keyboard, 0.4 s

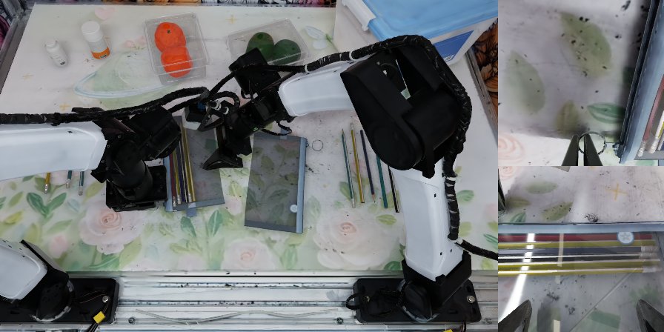R -75 681 422, -74 67 -11, -15 0 99, 90. L -181 687 296, 1 100 4, 99 -1 14, 6. Camera 704, 2 88 48, 100 -2 0

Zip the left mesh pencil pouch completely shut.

R> s1 L> w1 x6
